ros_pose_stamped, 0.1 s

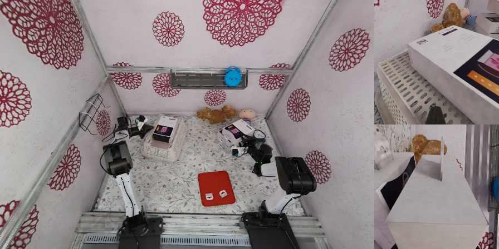R 419 -273 153, 93 35 -9, 9 2 100, 50. L 548 291 133, 45 -84 -29, -88 -47 0, 0. Camera -119 87 937, 65 -3 -76, -5 -100 0
right_pose: {position: {x: 0.4195, y: -0.2734, z: 0.1529}, orientation: {x: 0.424, y: 0.606, z: 0.557, w: 0.378}}
right_gripper: {position: 0.0501}
left_pose: {position: {x: 0.5478, y: 0.2912, z: 0.1326}, orientation: {x: 0.689, y: -0.411, z: 0.511, w: 0.308}}
left_gripper: {position: 0.0000}

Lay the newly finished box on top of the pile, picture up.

right_pose: {position: {x: 0.4176, y: -0.2732, z: 0.1424}, orientation: {x: 0.413, y: 0.599, z: 0.564, w: 0.390}}
right_gripper: {position: 0.0437}
left_pose: {position: {x: 0.5478, y: 0.2912, z: 0.1327}, orientation: {x: 0.688, y: -0.412, z: 0.512, w: 0.308}}
left_gripper: {position: 0.0005}
